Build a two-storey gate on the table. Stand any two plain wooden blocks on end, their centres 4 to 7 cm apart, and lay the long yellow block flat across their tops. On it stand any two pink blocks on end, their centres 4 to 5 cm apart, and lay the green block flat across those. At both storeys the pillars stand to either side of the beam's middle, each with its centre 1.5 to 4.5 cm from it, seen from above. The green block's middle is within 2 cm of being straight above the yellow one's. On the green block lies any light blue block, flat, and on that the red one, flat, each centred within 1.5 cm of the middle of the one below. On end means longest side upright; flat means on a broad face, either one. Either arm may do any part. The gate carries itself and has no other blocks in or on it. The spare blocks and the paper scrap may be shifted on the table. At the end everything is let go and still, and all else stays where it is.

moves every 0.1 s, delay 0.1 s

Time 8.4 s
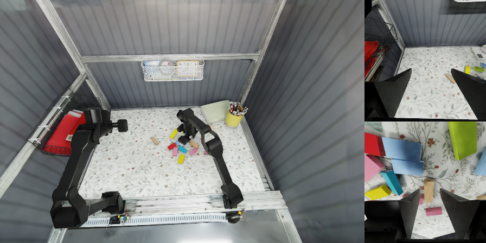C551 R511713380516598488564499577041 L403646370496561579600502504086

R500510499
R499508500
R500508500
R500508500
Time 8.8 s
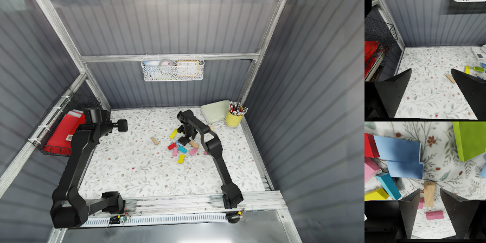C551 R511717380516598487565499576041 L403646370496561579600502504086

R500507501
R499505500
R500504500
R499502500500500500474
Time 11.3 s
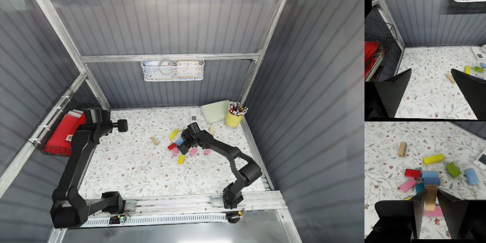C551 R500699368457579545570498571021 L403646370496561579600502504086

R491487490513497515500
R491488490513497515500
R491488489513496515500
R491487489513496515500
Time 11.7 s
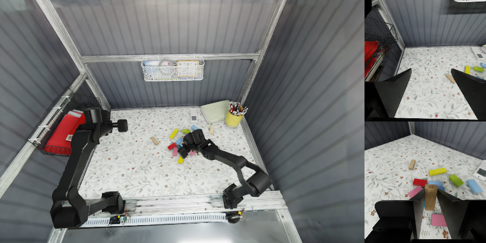C551 R496694365441559555568500574021 L403646370496561579600502504086

R492487489513496515500
R491487489514496515500
R491488488513495515500
R492489488513494514500
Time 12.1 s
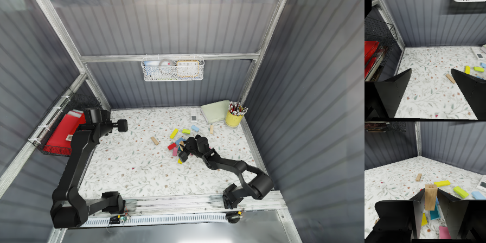C551 R493689360427534560564500577021 L403646370496561579600502504086

R495492493508496508500
R499497498503499503500
hold
hold
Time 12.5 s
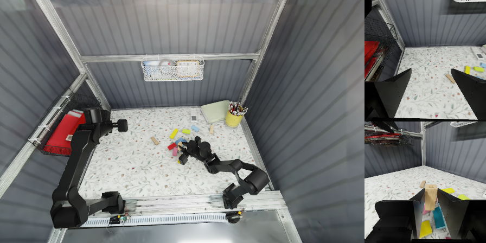C551 R491687358422521559560500580021 L403646370496561579600502504086

hold
hold
R492504495500497500500
R470511479500490500500
R448521456500481500500
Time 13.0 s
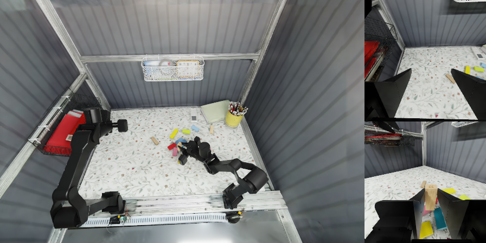C551 R486689355419521554556500583021 L403646370496561579600502504086

R439528437500476500500
R444531426501474500500
R457528430501477500500
R476518453500486500500
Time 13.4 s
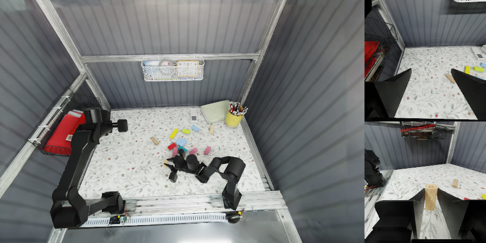C551 R465700327405521524525500597021 L403646370496561579600502504086

R491507480500494500500
R499502496
hold
hold
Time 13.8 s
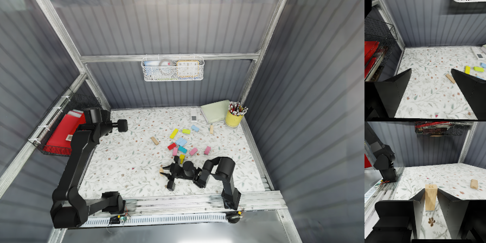C551 R463702322404521519520500598021 L403646370496561579600502504086

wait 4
R500502500
R500504500
R500504499
R501505499
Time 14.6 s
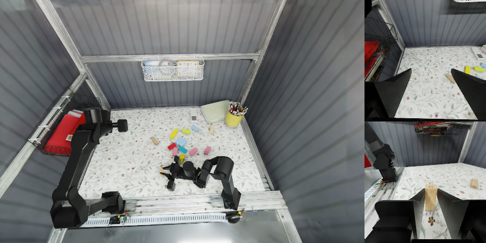C551 R464703322404521519520500598021 L403646370496561579600502504086

R501504500
R500504500
R500503501
R500503499
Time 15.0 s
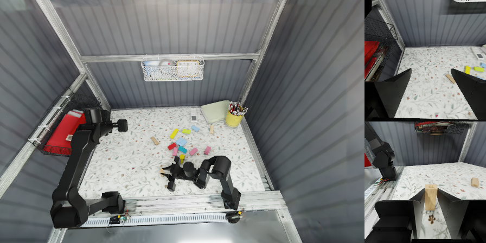C551 R464705322404521519520500598021 L403646370496561579600502504086

R499502500
R499502500
R500502501
R500502500
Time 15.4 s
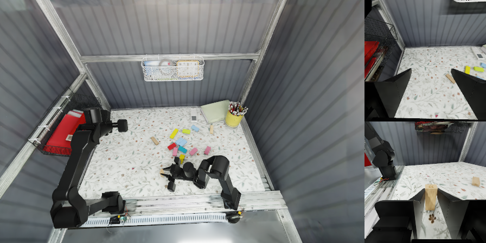C551 R464706322404521519519500598021 L403646370496561579600502504086

R500502500
hold
R500503501
R500503500
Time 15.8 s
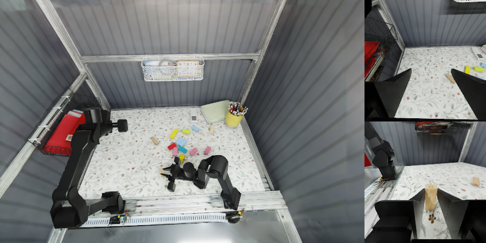C551 R464706322404520519520500598021 L403646370496561579600502504086

R500500500
hold
hold
hold
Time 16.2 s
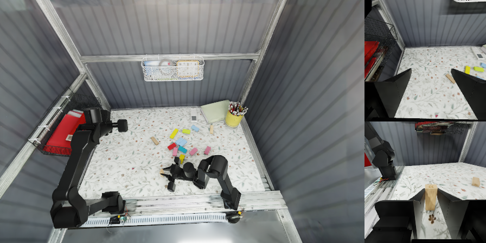C551 R464706322404520519519500598021 L403646370496561579600502504086

hold
R500501500500500500520
R500500500500500500520
R500501500500500500512
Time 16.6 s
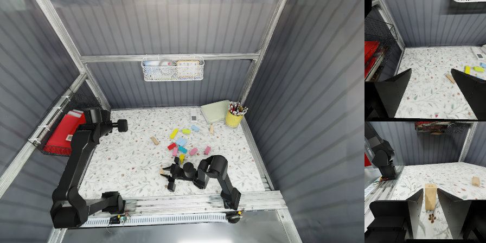C551 R464706322404521519520500598036 L403646370496561579600502504086

hold
hold
hold
hold
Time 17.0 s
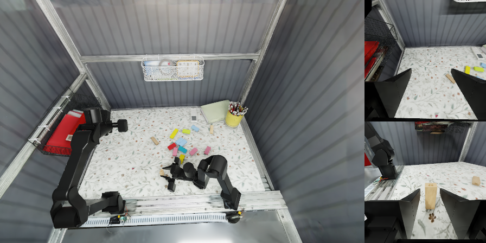C551 R464706322404521519520500598041 L403646370496561579600502504086

R508492499501501500500
R516484497
R515487499507501495500
R511492502514501491500
R508495502517500489500
